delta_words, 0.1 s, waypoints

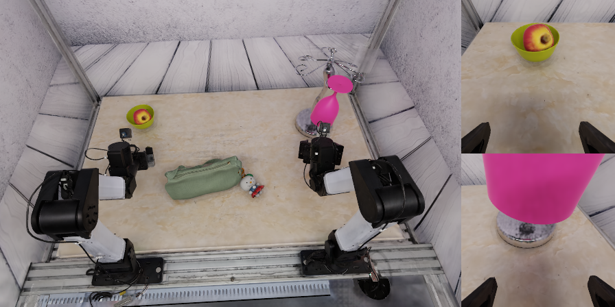R 300 797 577, 28 41 87, 96 -12 -25, 86. L -355 806 565, -14 48 86, 99 6 13, 86. Camera 892, -2 83 56, 100 2 0

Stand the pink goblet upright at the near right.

R left 20 up 47 away 3 tipaway 18 cw 11
